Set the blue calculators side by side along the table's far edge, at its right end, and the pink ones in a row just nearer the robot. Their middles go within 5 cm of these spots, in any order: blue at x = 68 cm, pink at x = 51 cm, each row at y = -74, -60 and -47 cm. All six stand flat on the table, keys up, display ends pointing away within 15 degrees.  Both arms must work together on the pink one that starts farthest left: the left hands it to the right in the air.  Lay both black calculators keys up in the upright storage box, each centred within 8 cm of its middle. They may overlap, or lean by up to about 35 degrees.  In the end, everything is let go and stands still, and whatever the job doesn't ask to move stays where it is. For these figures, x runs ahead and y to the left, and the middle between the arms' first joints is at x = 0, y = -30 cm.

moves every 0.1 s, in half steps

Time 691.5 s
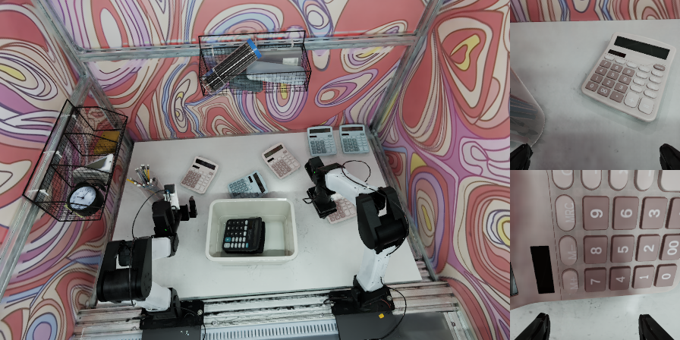C557 R558740367507600502532499405063 L423728374494543590600502505095

R500462496
R500482494
R500492494
R500494498
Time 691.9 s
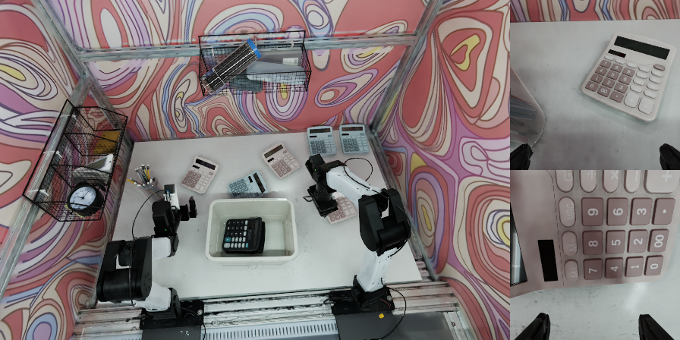C557 R558737367508600501532499405063 L423728374494543590600502505095

R498492500
R498494502
R498494502
hold
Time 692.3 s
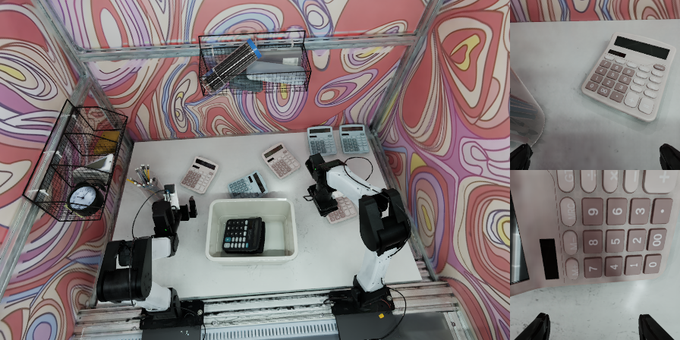C557 R558736367508600501532498405063 L423728374494543590600502505095

hold
hold
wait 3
R508492498506488498500
R518484495510476499500
